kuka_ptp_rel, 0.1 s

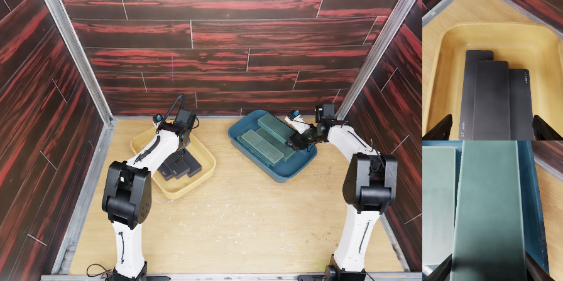R joints -4 120 97 -36 -22 -36, 520 -274 104, 49 34 -81, 60 -80 3, 68. L joints -19 114 94 -46 -32 -51, 471 238 140, 50 40 -77, 62 -78 0, 86. Camera -123 70 896, 63 0 -78, -1 -100 0

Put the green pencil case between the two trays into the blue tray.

R: PTP_REL {A1 -0.06, A2 0.12, A3 0.09, A4 -0.04, A5 -0.02, A6 -0.09}
R: GRIP(55.6)
L: GRIP(86.1)
